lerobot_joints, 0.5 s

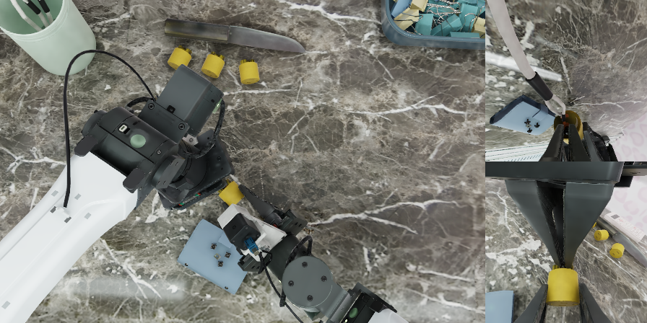R joints 52 98 25 53 12 -11, 277 -5 86, 72 60 -35, 69 -69 24, 31. L joints -34 113 90 -57 21 -62, 303 24 101, -7 -39 -92, 44 -84 32, 8. Camera 225 4 768, 16 -2 -99, -1 -100 2
{"right_j1.pos": 52.1, "right_j2.pos": 98.0, "right_j3.pos": 24.5, "right_j4.pos": 53.2, "right_j5.pos": 11.8, "right_j6.pos": -11.2, "right_grip.pos": 33, "left_j1.pos": -34.2, "left_j2.pos": 112.5, "left_j3.pos": 90.0, "left_j4.pos": -57.1, "left_j5.pos": 20.5, "left_j6.pos": -61.6, "left_grip.pos": 8}

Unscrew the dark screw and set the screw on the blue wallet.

{"right_j1.pos": 52.1, "right_j2.pos": 98.0, "right_j3.pos": 24.5, "right_j4.pos": 53.2, "right_j5.pos": 11.8, "right_j6.pos": -11.2, "right_grip.pos": 0, "left_j1.pos": -34.1, "left_j2.pos": 111.9, "left_j3.pos": 89.4, "left_j4.pos": -57.2, "left_j5.pos": 20.6, "left_j6.pos": -95.2, "left_grip.pos": 3}
